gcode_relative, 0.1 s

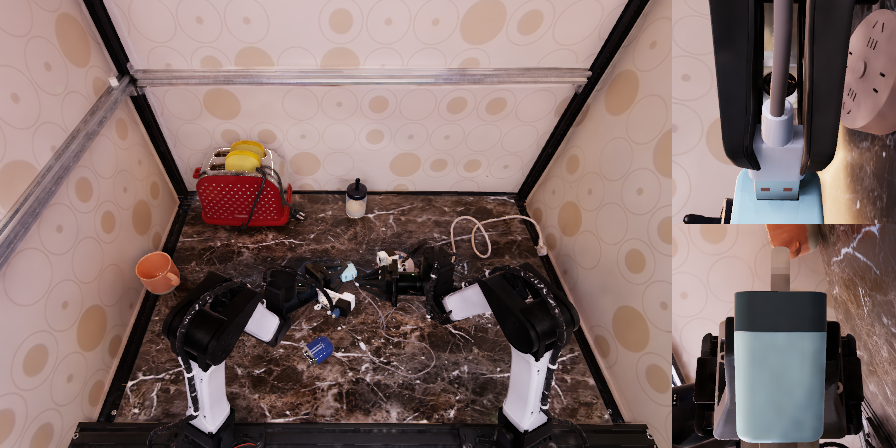R 325 -1 127, 8 99 -9, -28 -6 -96, 13. L 363 43 113, 59 -80 -14, -29 -5 -95, 27. Camera -124 62 885, 64 0 -77, 0 -100 1

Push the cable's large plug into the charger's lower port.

T1 G91 G1 X0.0 Y0.0 Z0.0 A0.0 B0.4 C-0.1 S0.0
T2 G91 G1 X-0.9 Y-0.9 Z0.8 A-0.1 B-0.1 C-0.3 S0.0
